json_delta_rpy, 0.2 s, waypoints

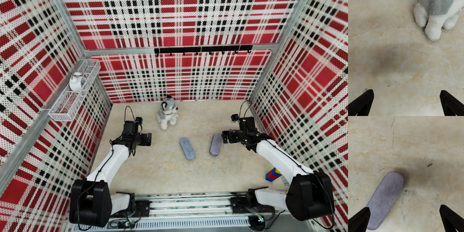R 336 -260 143, 63 8 -77, 13 -99 0, 94. L 339 256 143, 64 -10 -76, -14 -99 0, 93. Camera -135 68 881, 65 0 -76, -3 -100 -2

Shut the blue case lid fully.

{"done": true}
